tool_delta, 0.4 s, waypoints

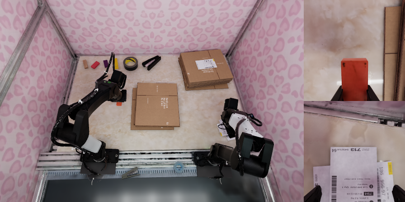R 476 902 321, 51 86 6, 17 -3 -99, 94. L -178 850 476, -1 95 32, 100 1 -1, 29. Camera 941, 1 88 48, 100 -1 0

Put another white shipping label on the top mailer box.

R484494528502498501501 L500500500500500500484
